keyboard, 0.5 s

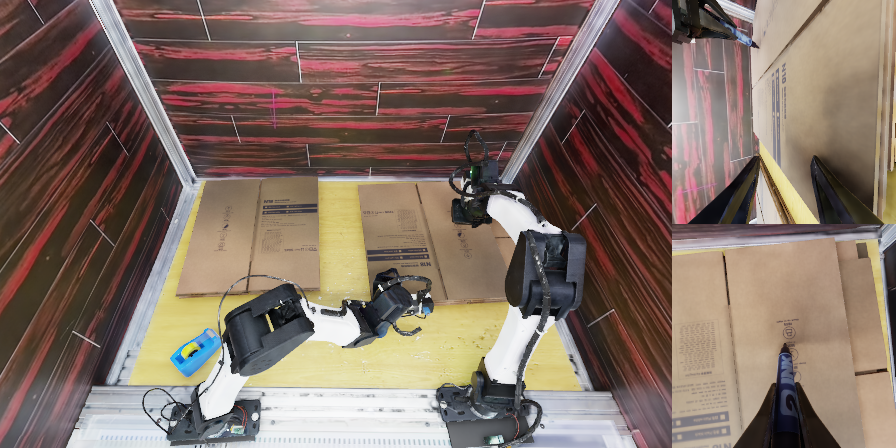R 365 759 605, 5 89 46, 100 -2 -8, 18. L 148 801 423, 35 42 84, 0 89 -45, 53. Camera 874, 0 79 61, 100 1 0

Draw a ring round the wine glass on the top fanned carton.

R> d11 r1 s22 k1 e2 x18
